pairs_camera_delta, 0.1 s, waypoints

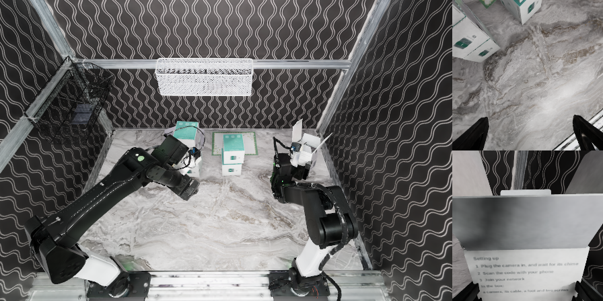R 311 37 933, 67 -42 62, 75 36 -56, 81. L -139 112 758, 25 33 91, 78 50 -39, 92. Camera 895, 1 -63 -78

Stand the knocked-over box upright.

R: position x=-26 y=-4 z=-19 rotation rx=+18.1 ry=-0.2 rz=+5.8 grip=-5 | L: position x=+0 y=+0 z=+0 rotation rx=+0.0 ry=-0.1 rz=-0.3 grip=+1
